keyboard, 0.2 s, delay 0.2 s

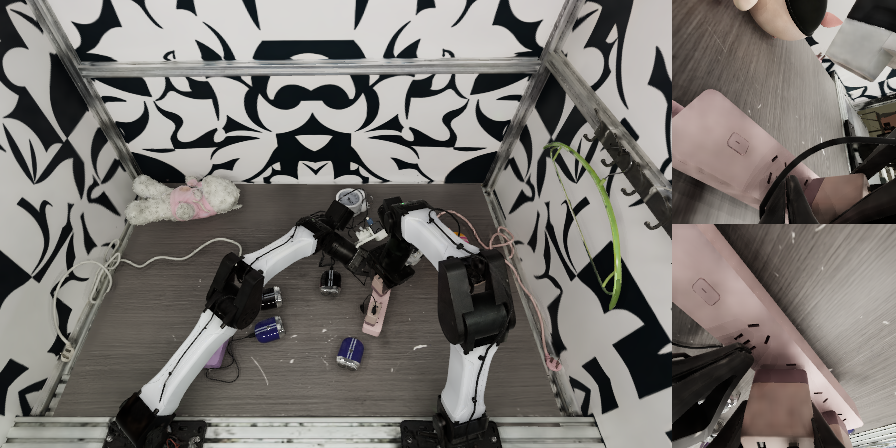R 114 812 462, -21 97 -9, 59 5 -81, 40. L 115 839 505, 83 40 -38, 8 -77 -63, 0. Camera 891, 0 78 63, 100 0 0

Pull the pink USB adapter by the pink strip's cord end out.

R> r1 x40 L> r2 w1 i1
